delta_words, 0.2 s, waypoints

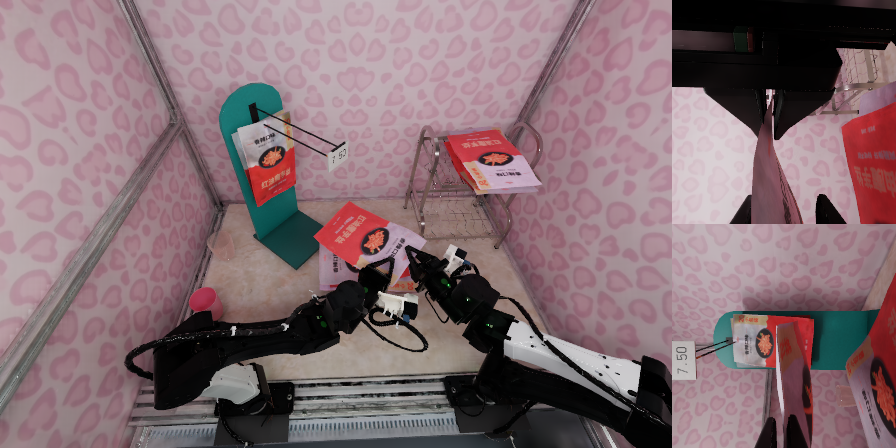R 186 582 417, -49 -5 87, -2 100 4, 5. L 130 591 380, 62 4 78, -1 100 -4, 34. Camera 870, 0 75 66, 100 0 0

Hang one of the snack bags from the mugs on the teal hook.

R right 0 tipaway 0 close 4 L right 2 up 8 away 1 tipright 1 close 12
